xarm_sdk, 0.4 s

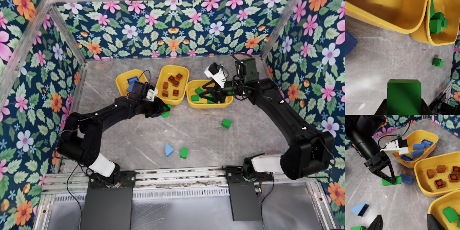R 294 -104 260, 27 83 -48, 90 -40 -18, 48. L 297 61 109, 21 -70 -68, -2 -70 71, 31. Camera -156 36 896, 48 -1 -88, -4 -100 -1
right.set_servo_cartesian([294.2, -104.4, 259.9, -159.4, -58.9, 48.3])
right.set_gripper_position(442)
left.set_servo_cartesian([297.0, 61.2, 109.5, 133.7, -9.2, 7.9])
left.set_gripper_position(286)

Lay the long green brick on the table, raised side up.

right.set_servo_cartesian([298.4, -99.0, 216.7, -114.7, -64.2, 2.4])
right.set_gripper_position(440)
left.set_servo_cartesian([312.0, 32.2, 146.2, 120.1, 3.7, 13.8])
left.set_gripper_position(0)
